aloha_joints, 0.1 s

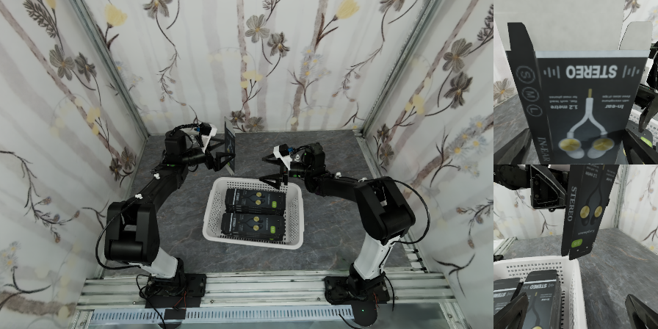R joints 22 105 57 35 -60 -7, 361 3 193, 12 99 -12, 99 -13 -8, 94. L joints -2 87 58 13 57 3, 398 142 261, 46 -87 -18, -86 -49 17, 90. Camera -155 44 883, 61 3 -79, 2 -100 -2
[-0.031, 1.519, 1.006, 0.227, 1.002, 0.058, 0.94, 0.384, 1.829, 0.992, 0.609, -1.053, -0.120, 0.99]

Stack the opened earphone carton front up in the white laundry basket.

[-0.088, 1.589, 0.940, 0.653, 1.093, -0.112, 0.92, 0.349, 1.949, 0.992, 0.967, -1.170, 0.084, 1.00]
